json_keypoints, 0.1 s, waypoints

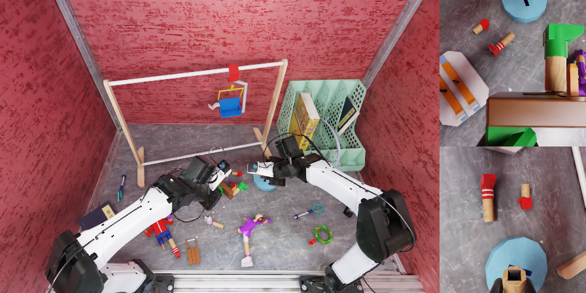R 366 -113 130, 38 40 -84, 92 -7 38, 15. L 254 74 187, 39 -44 -81, -73 -69 2, 24. Camera -119 73 890, 63 -1 -77, 0 -100 2
{"right": {"points": [320.6, -160.3, 230.1, 349.3, -111.7, 122.8, 382.0, -114.1, 136.3]}, "left": {"points": [206.6, 126.4, 284.1, 237.8, 58.4, 187.6, 269.8, 88.6, 186.8]}}

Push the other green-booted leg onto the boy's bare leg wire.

{"right": {"points": [315.8, -163.8, 252.7, 371.5, -99.9, 167.1, 387.3, -100.2, 179.5]}, "left": {"points": [207.3, 127.5, 283.9, 246.5, 67.3, 187.3, 261.2, 80.9, 186.8]}}
